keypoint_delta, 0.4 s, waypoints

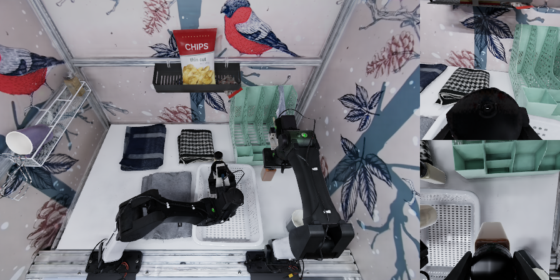R 236 646 414, -1 95 31, 100 1 1, 43. L 39 715 427, -12 6 99, 99 -6 13, 54. Camera 896, 0 77 63, 100 0 0

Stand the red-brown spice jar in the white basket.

R499500500509499500497498500 L494550494487505500500496498
